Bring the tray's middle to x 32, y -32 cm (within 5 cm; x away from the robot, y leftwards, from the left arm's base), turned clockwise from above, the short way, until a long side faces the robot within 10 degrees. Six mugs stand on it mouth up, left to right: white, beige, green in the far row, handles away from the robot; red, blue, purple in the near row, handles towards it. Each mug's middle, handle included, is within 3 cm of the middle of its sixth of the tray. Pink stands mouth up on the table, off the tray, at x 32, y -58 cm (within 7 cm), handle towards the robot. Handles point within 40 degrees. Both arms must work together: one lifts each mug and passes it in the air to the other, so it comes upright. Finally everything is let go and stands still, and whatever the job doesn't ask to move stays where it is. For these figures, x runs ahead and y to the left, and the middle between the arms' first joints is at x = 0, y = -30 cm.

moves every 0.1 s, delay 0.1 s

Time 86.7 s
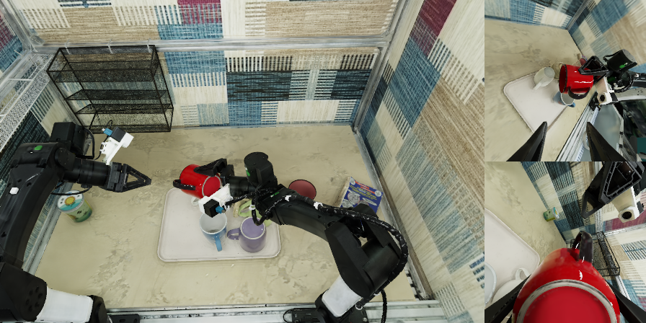C550 R468661366404514525492403524087 L441648360581556514555433450055

R546433447580490516490 L572489490459509486500
R546443444577493513490 L571491487460510489500
R539455451564496511490 L560495485466509493500
R532464459552499508490 L550498486472508495500
R520470472537500507490 L531498489481505497500
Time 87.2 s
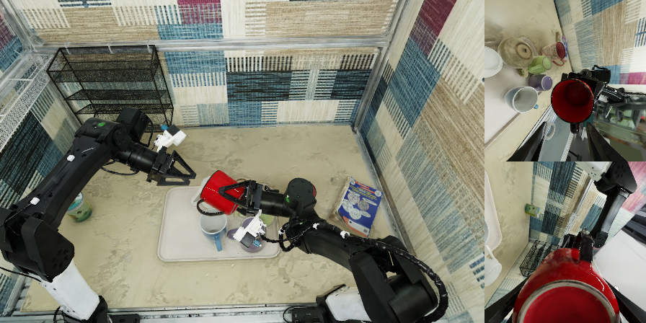C550 R484653349402489515504410458087 L468647357586546479541412475055

R514473484527501506490 L518498492487503498500
R508474492519501505490 L508497495492501498500
R507476496515502505490 L504498496494501498500
R505478497513503504490 L503499496495501498500
R505478497512503504490 L503500497495501498500
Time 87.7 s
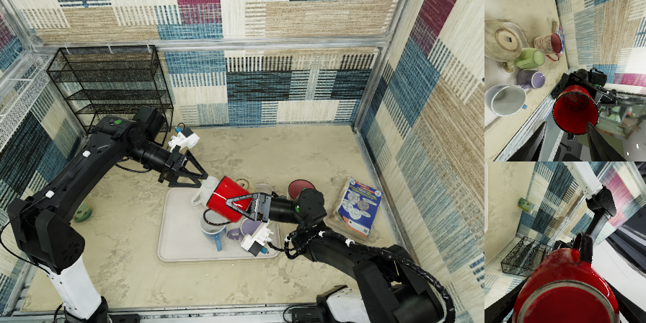C550 R486651346402485512506416446087 L472646356586545475541411480056

R505479498511503504490 L503500497495501498500
R505480498510503504490 L503500497496501498500
R504482499508502504490 L503500498496501498500
R503486501506502503490 L502500498
R502491502504502502490
